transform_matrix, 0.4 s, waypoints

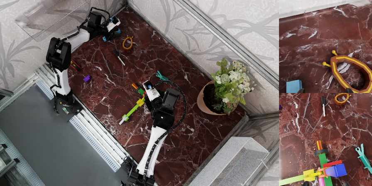R 351 -47 268, 19 70 -69, 97 -23 3, 36. L 526 402 85, 72 -34 -60, -37 -93 7, 44. Camera 179 -152 1166, 15 15 -98, 71 -70 0
right matrix: 0.136 0.973 0.189 0.351 0.677 -0.230 0.699 -0.047 0.723 0.033 -0.690 0.268; gripper: 0.036
left matrix: 0.582 -0.370 0.724 0.526 -0.169 -0.926 -0.338 0.402 0.795 0.074 -0.602 0.085; gripper: 0.044

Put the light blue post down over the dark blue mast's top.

right matrix: 0.135 0.972 0.190 0.351 0.677 -0.231 0.698 -0.047 0.723 0.034 -0.690 0.268
left matrix: 0.648 -0.242 0.722 0.525 -0.143 -0.970 -0.197 0.439 0.748 0.024 -0.663 0.062; gripper: 0.045
